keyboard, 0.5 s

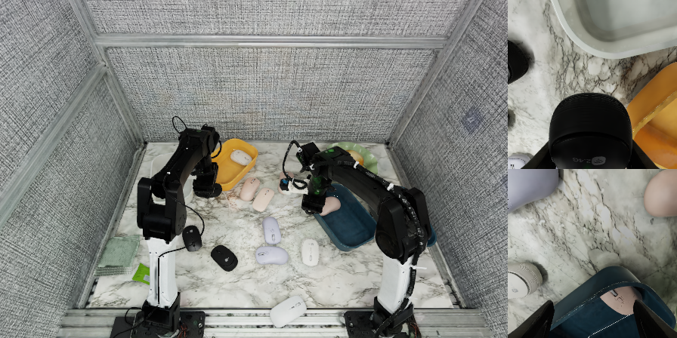R 202 774 486, -2 100 8, 26 -7 96, 75. L -156 771 539, 1 100 -1, 7 1 100, 59. Camera 881, 1 77 63, 100 -1 0

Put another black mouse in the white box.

R> a41 f16 s19 e20 j2 L> a46 r4 w12 k1 q5 x21
